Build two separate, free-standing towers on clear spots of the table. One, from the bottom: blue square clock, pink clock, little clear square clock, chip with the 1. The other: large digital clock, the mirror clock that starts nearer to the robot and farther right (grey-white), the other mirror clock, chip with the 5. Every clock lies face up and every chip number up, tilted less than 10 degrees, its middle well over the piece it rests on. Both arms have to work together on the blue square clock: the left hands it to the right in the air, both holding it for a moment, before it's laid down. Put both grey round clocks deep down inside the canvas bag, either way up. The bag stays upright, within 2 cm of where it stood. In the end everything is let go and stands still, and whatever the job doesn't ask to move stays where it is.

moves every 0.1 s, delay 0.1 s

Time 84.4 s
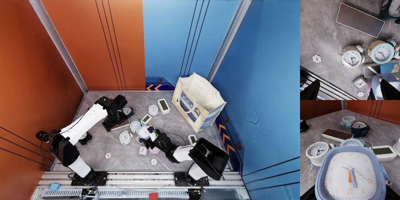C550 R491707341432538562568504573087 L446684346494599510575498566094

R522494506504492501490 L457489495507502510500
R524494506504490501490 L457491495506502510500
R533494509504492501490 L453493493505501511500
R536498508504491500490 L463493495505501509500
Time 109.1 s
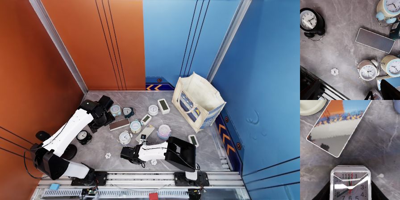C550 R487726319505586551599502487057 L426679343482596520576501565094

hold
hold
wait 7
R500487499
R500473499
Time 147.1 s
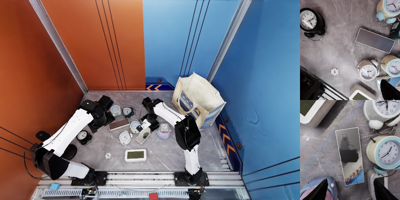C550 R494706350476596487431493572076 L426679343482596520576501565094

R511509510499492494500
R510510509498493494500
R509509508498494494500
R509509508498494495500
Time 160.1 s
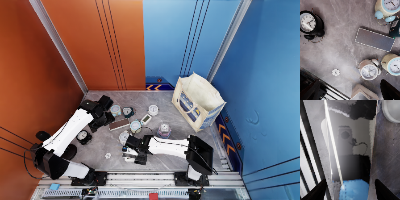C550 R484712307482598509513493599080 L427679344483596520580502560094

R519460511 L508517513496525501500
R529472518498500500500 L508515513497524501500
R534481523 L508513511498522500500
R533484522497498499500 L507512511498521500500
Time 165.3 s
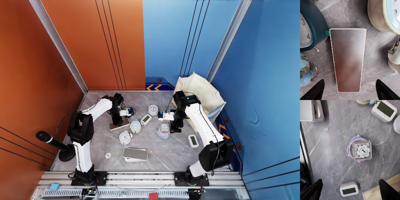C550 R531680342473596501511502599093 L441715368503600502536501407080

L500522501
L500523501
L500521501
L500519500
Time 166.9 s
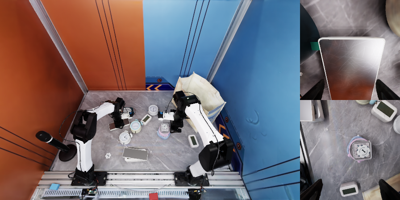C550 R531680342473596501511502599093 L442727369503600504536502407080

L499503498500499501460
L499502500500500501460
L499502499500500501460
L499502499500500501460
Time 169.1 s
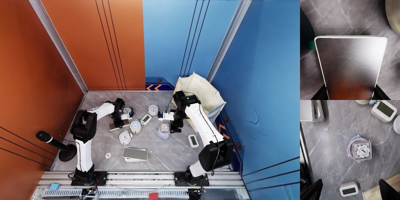C550 R531680342473596501511502599093 L441727368502600502536501407058

L505414488503505499490
L507428493505505498490
L511431481503507498490
L515452470500509499490
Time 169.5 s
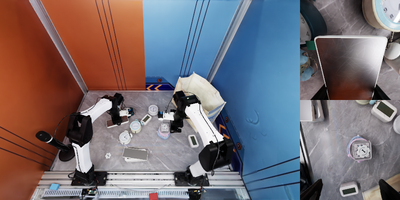C550 R531680342473596501511502599093 L441711366501600503535502406058

L520463463500510499490
L524469459502511498490
L517475469502507498490
L516478471502506498490
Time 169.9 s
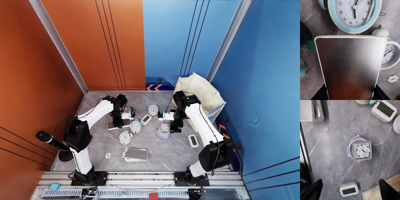C550 R531680342473596501511502599093 L448704355500600501523500403058

L519481471503506498490
L522482464503507498490
L519480473504505497490
L519479475504504496490
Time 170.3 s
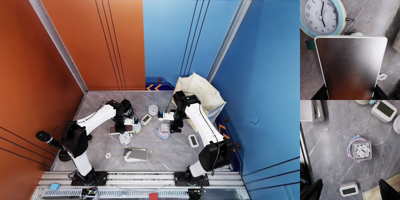C550 R531680342473596501511502599093 L454703344499600499514499401058

L519481474504504496490
L522483467503506496490
L520482474503505496490
L520481475504504495490
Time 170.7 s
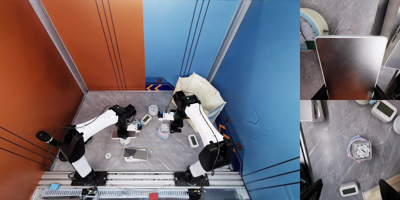C550 R531680342473596501511502599093 L460702334499600499507499400058

L521482473503504495490
L523483467503505496490
L520483474503504495490
L518483474502504496490
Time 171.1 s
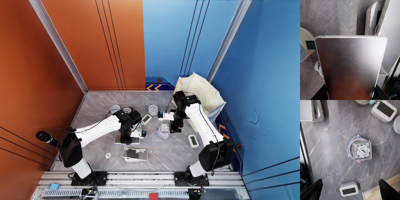C550 R531680342473596501511502599093 L467701325499600500499500400058

L519483473502504495490
L523482466502505495490
L519482472502504495490
L517489474502503495490
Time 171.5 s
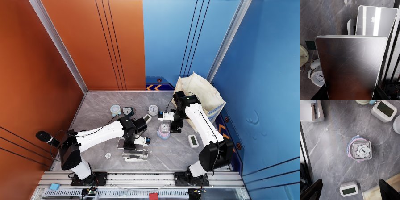C550 R531680342473596501511502599093 L473701315499600501492500400058

L515494477501503496490
L515495479501503496490
L513500487502502495490
L508505496502499495490
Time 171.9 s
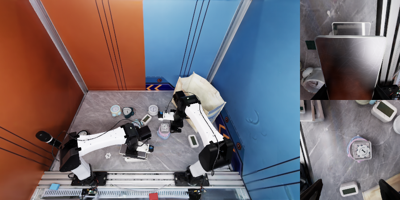C550 R531680342473596501511502599093 L477703307499600501486500401058

L505508501501498495490
L506504503502499495490
L509498504502499494490
L508498504502499495490
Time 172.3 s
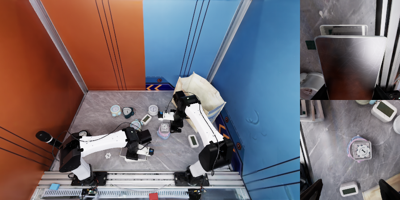C550 R531680342473596501511502599093 L477708306499600501487500401058

L507498503501499495490
L506499502501499496490
L505500502501500497490
L506500503501500497490
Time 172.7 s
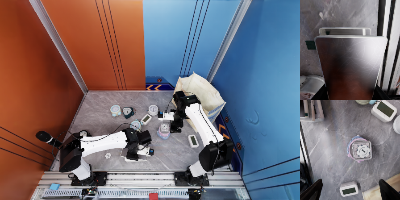C550 R531680342473596501511502599093 L477710306500600501487501401058

L505501502501500497490
L503500501
L502500501
hold
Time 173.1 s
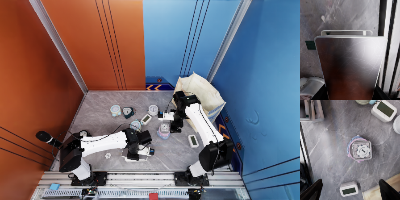C550 R531680342473596501511502599093 L478710306502600502487502401058

hold
L500499500499500499523
L500499500499500499523
L500499500500500499521
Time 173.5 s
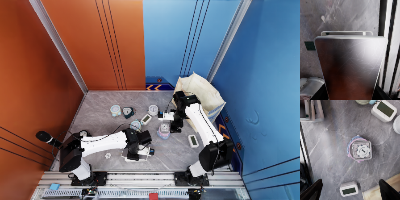C550 R531680342473596501511502599093 L478711306502600502487502401069

L503496502
L503495502
L503495502
L502495502
L502495501
L502496501
L503496501
L503496501
L502496501
L501497500
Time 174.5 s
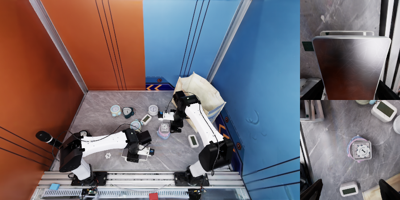C550 R531680342473596501511502599093 L478711306502600502487502401080

L500498500
L500498500
hold
hold
hold
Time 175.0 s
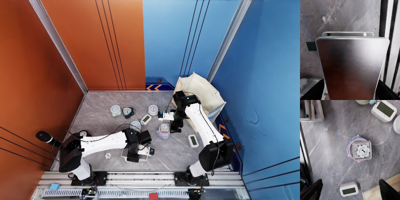C550 R531680342473596501511502599093 L479710307503600502487503401080

hold
hold
L499486500
L499472499
L490463500500502500500
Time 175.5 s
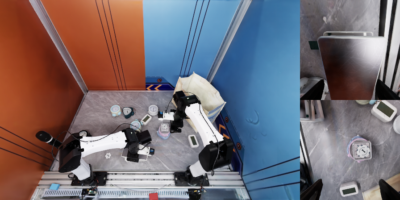C550 R531680342473596501511502599093 L479709307504600503487503401080

L478462499500505501500
L462471498500509504500
L455479497500513505500
L454484498501515505500
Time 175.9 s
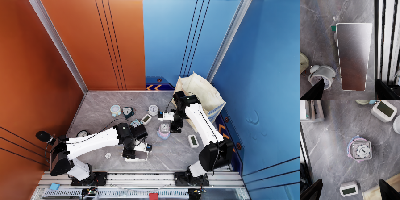C550 R531680342473596501511502599093 L474695308508600505484506401080

L451498499502517506480
L448510499502518507480
L450517500501519507488
L454522501501519507500
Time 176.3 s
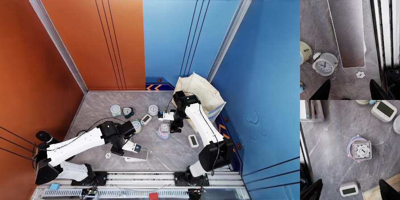C550 R531680342473596501511502599093 L460692309508599507472509405061

L459526501500519506500
L461529501499519505500
L463530501498519504500
L467528501498519503500
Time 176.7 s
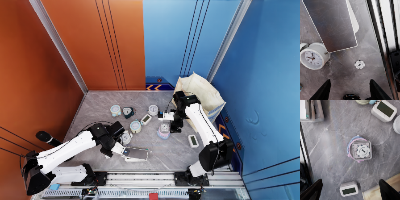C550 R531680342473596501511502599093 L445698309504600506459507409061

L472526499498518503500
L478522498497516502500
L483519497497514502500
L486517497497512501500
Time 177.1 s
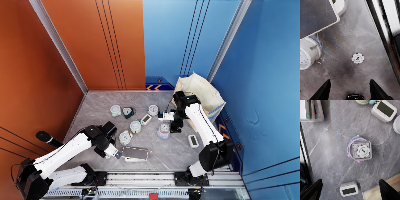C550 R531680342473596501511502599093 L435704310502600506448506415061

L488517495496510501500
L489515495496509501500
L491514494496507501500
L493513494496507500500
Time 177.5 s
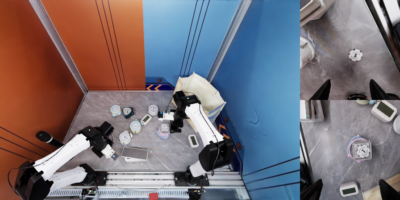C550 R531680342473596501511502599093 L431707310502600505442505418061

L493513494496506500500
L493513494495505500500
L494512493495505501500
L497511492495504500500
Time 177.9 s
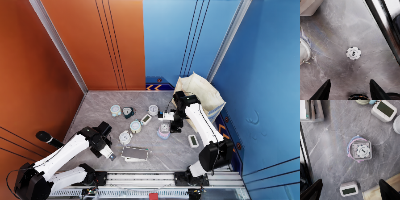C550 R531680342473596501511502599093 L428708311501600505439504421061

L499509492496503500500
L500509492496502500500
L500508493496501500500
L500508493496501500500
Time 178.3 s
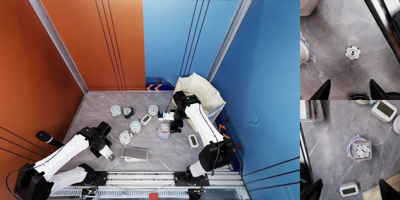C550 R531680342473596501511502599093 L427709310501600504437504422061

L500507493496501500500
L500505496497501500500
L501503497
hold
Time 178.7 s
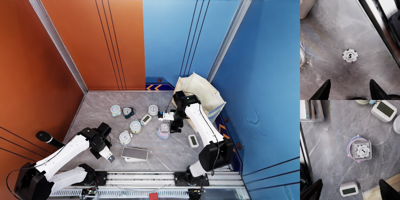C550 R531680342473596501511502599093 L427711309501600502437502423061

hold
hold
L500514500
L500526501
L500524501
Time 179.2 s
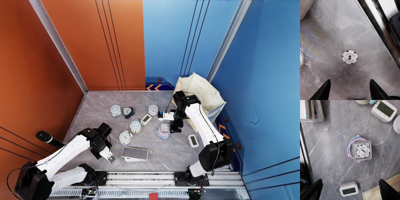C550 R531680342473596501511502599093 L427713308501600500437501423061

L503521505
L505518509504500498500
L504518507503500499500
L503517506
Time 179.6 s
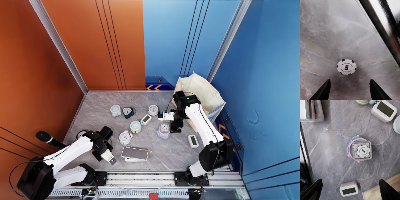C550 R531680342473596501511502599093 L427721307500600498437499423061

L503514507503500499500
L502512506503499499500
L502510505
L502508505
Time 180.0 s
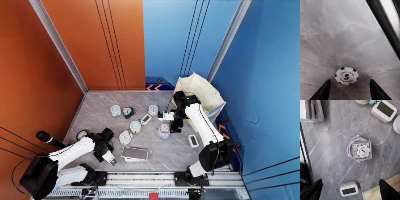C550 R531680342473596501511502599093 L427726308501600499437500423061

L502508505
L501508504
L501508503
L501505503
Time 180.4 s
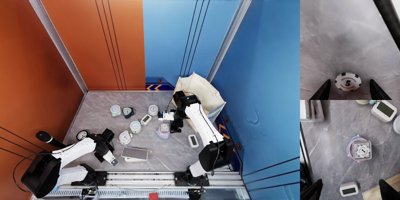C550 R531680342473596501511502599093 L427729308501600500437500423061

L501503503
L501503502
L501503502
L500503502
L500503502
L500503502
L500503502
L500503502
L500503502
L500503502
L500503502
L500503502
L501503502501500500460
L500503502501500500460
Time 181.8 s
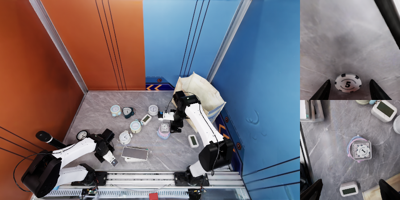C550 R531680342473596501511502599093 L427729308501600500437501423051

L499502500500500500460
L499502500500500501463
L499502500500500501463
L499502500500500500463
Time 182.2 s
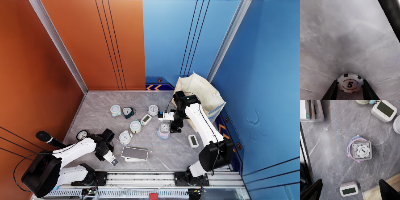C550 R531680342473596501511502599093 L428729309502600501436502423038

L499502500
L499502500
L499502500
L499502500
L499502500
L499502500
L499502500
L499502500
L499502500
L499502500
L499502500
L499502500
L499502500
L499488500
L499474500
L499452500500498501490
L500435502
L499427498499496501490
L495428490496495502490
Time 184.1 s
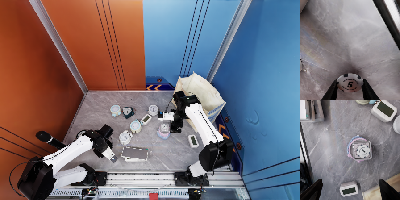C550 R531680342473596501511502599093 L429716312504600504437506423038

L508438484494491503490
L523447482494487503490
L534466482494484503490
L536481486495480503490
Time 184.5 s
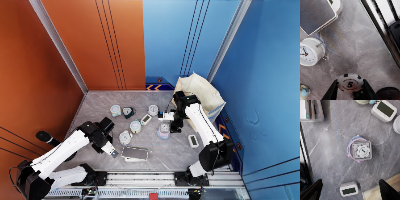C550 R531680342473596501511502599093 L434698312504600505439506421038

L536490490497478502490
L524492495499481501490
L527491499501481499490
L533490501502481498490
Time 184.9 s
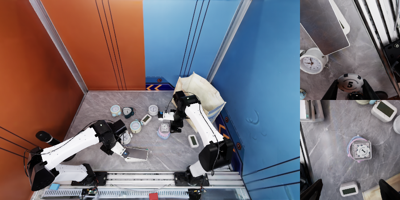C550 R531680342473596501511502599093 L446695307500600499449500414038

L543489501502482498490
L533491502502486498490
L533491503502485498490
L537490501502484498490
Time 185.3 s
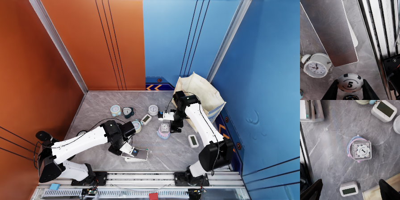C550 R531680342473596501511502599093 L458694307499600499462499407038

L546489501502483498490
L533491500502486498490
L528499501502486498490
L526504501502487498490
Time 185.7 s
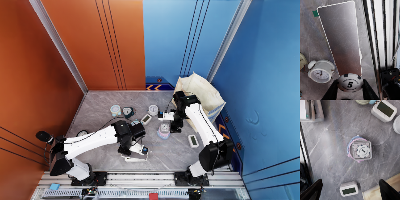C550 R531680342473596501511502599093 L469694306499600500473499404038

L527504503502489498490
L521509504502492497490
L513509505503494496490
L508510504503496496490
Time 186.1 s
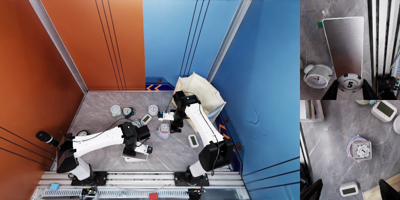C550 R531680342473596501511502599093 L475698306498600499481499402038

L505512502502498498490
L505506503502498498490
L506504504502499498490
L505505503
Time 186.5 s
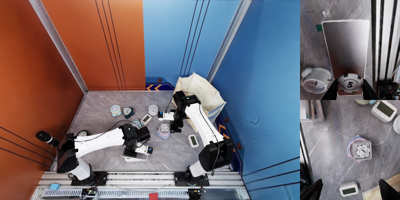C550 R531680342473596501511502599093 L475702306500600500483500401038

L503507502
L502508502
L503508502
L503507502
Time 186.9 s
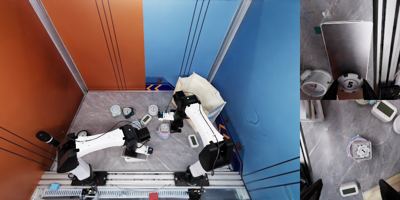C550 R531680342473596501511502599093 L476704306500600500483500401038

L503504502
L503501503
L503500503
L502500502
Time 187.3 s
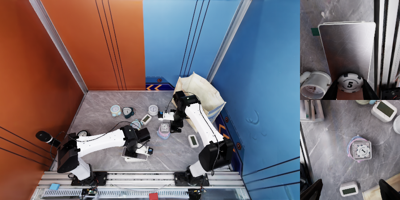C550 R531680342473596501511502599093 L476705306501600500483500401038

L502500502
L502499502
hold
hold
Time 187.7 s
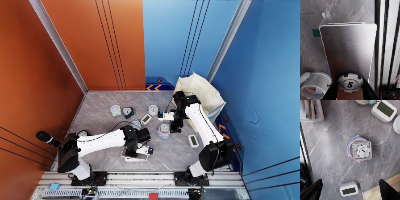C550 R531680342473596501511502599093 L476706306501600500484501401038

L501498501
L501498502
L501498501
L501498501
L501498501
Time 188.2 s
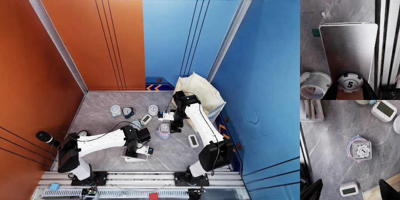C550 R531680342473596501511502599093 L476706307500600501484501401038

L501498501
L501498501
hold
hold
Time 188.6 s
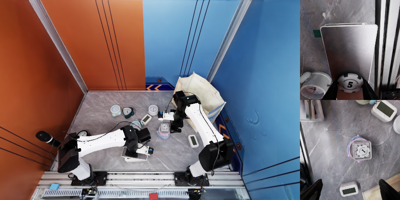C550 R531680342473596501511502599093 L476705307501600501484501401038

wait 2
L500500500500500500517
L500500500500500500517
L500500500500500500516
hold
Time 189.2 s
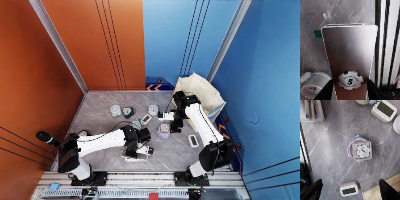C550 R531680342473596501511502599093 L476705307501600501484501401053

hold
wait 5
L500487500
L499474500
L495463501499500497500
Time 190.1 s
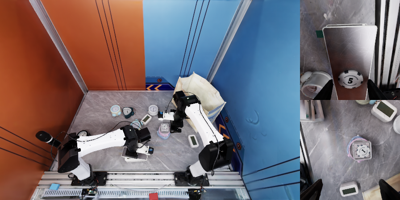C550 R531680342473596501511502599093 L477705307501600501484501401054

L488459500498500496500
L477458499497500491540
L471455501495501485540
L469457501495502482522
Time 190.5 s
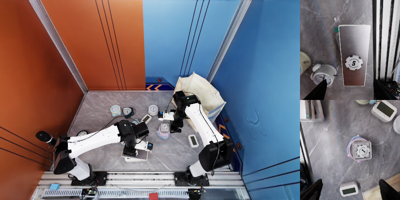C550 R531680342473596501511502599093 L477693308506600503485503401072

L472461499494503482500
L483479493494505488500
L493492491494506494500
L500500491495505497500
